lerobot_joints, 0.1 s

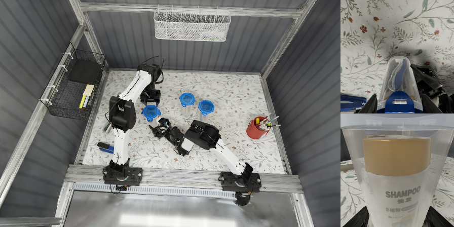R joints 60 145 60 83 11 0, 304 164 39, 66 75 -3, 75 -66 0, 70. L joints -18 122 116 -89 2 -18, 365 179 145, -11 0 -99, -1 -100 0, 58. Camera -190 39 1001, 50 3 -86, 5 -100 -1
{"right_j1.pos": 60.3, "right_j2.pos": 144.9, "right_j3.pos": 60.4, "right_j4.pos": 83.1, "right_j5.pos": 11.4, "right_j6.pos": -0.3, "right_grip.pos": 73, "left_j1.pos": -18.2, "left_j2.pos": 122.4, "left_j3.pos": 115.5, "left_j4.pos": -89.3, "left_j5.pos": 1.6, "left_j6.pos": -18.1, "left_grip.pos": 60}

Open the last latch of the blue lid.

{"right_j1.pos": 60.6, "right_j2.pos": 144.9, "right_j3.pos": 60.5, "right_j4.pos": 83.1, "right_j5.pos": 11.9, "right_j6.pos": -0.5, "right_grip.pos": 30, "left_j1.pos": -18.2, "left_j2.pos": 122.4, "left_j3.pos": 115.5, "left_j4.pos": -89.2, "left_j5.pos": 1.6, "left_j6.pos": -18.1, "left_grip.pos": 15}
